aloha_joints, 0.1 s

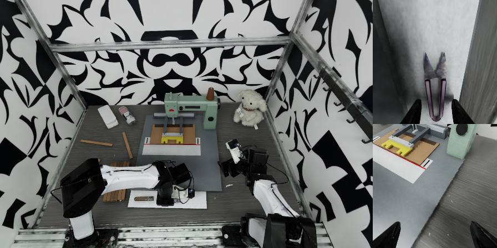R joints -8 61 22 -2 -29 -22, 295 -261 105, 71 39 -59, 48 -88 0, 89. L joints -62 108 68 -49 0 29, 147 14 24, -1 1 -100, -100 5 1, 37. Camera -132 -77 875, 64 0 -77, -2 -100 -2
[-1.083, 1.892, 1.190, -0.849, -0.008, 0.512, 0.41, -0.146, 1.072, 0.378, -0.040, -0.514, -0.390, 0.99]

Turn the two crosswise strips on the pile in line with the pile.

[-1.055, 1.709, 1.119, -0.845, -0.013, 0.534, 0.42, -0.146, 1.072, 0.378, -0.040, -0.514, -0.390, 1.00]
